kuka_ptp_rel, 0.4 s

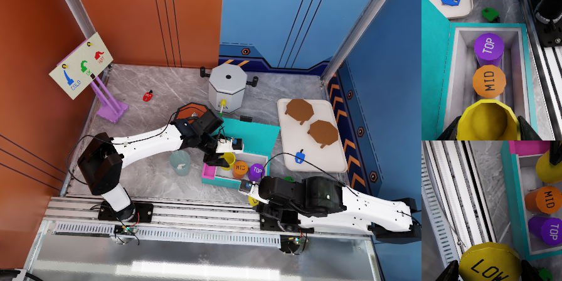R joints 81 40 52 -79 6 4, 41 -167 179, 19 38 -90, 96 -26 9, 58. L joints -51 96 70 -32 30 37, 194 -66 139, -9 -66 -74, -99 11 2, 56. Camera -141 -9 913, 46 1 -89, 6 -100 2

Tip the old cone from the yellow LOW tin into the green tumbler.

R: GRIP(55.0)
L: PTP_REL {A1 -0.06, A2 0.10, A3 0.06, A4 0.01, A5 -0.07, A6 -0.06}
L: GRIP(49.7)
